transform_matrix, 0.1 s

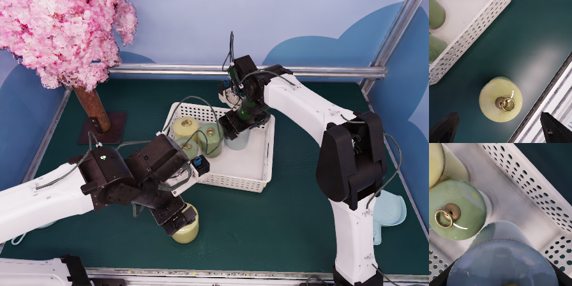R 420 -67 121, 25 18 -95, 58 -81 -1, 79. L 165 76 161, 24 -33 -91, -82 -57 0, 93. Camera -104 -6 751, 60 1 -80, 2 -100 0
right matrix: 0.774 0.583 0.246 0.420 0.554 -0.812 0.183 -0.067 0.306 -0.005 -0.952 0.121; gripper: 0.079
left matrix: 0.523 -0.819 0.236 0.165 -0.749 -0.573 -0.332 0.076 0.407 -0.003 -0.913 0.161; gripper: 0.093

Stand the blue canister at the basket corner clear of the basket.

right matrix: 0.775 0.558 0.297 0.420 0.523 -0.830 0.193 -0.079 0.354 0.005 -0.935 0.197; gripper: 0.039
left matrix: 0.580 -0.777 0.243 0.199 -0.714 -0.629 -0.306 0.080 0.391 0.004 -0.921 0.180; gripper: 0.094
